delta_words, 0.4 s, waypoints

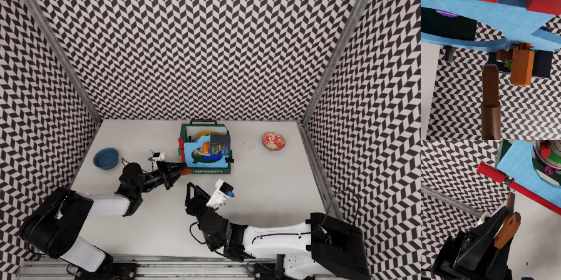R -55 649 330, -40 9 91, 49 86 13, 35. L -98 678 430, 89 1 46, -6 -99 15, 9. Camera 870, 0 77 64, 100 0 0

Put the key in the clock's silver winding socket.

R right 3 down 10 away 2 tipnear 1 tipright 1 open 1 L right 0 close 9
